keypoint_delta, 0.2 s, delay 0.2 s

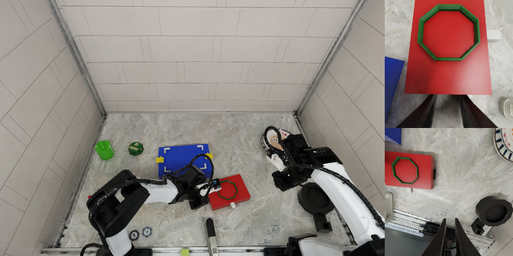R 329 719 342, -6 99 16, 93 0 37, 15. L 61 870 348, 55 82 16, 27 0 -96, 40. Camera 886, 1 76 65, 100 -1 0

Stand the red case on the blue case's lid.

R498531526438489433495505528 L500500500497500510503500490
